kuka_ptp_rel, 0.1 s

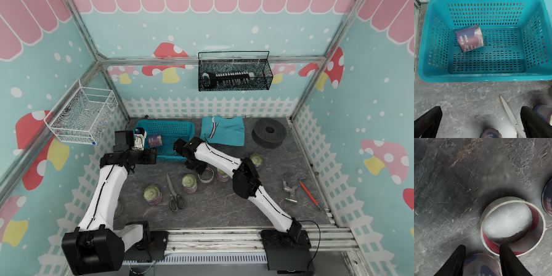R joints 54 147 139 -81 10 82, 318 77 56, 13 -9 -99, -49 -87 2, 36. L joints 5 67 60 -45 6 8, 317 314 210, 61 -5 -79, -8 -100 0, 93. Camera -118 42 881, 62 -1 -79, -1 -100 1

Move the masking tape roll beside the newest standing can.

R: PTP_REL {A1 -0.08, A2 0.00, A3 -1.03, A4 0.87, A5 -0.10, A6 -0.09}
R: GRIP(36.3)
L: GRIP(93.4)
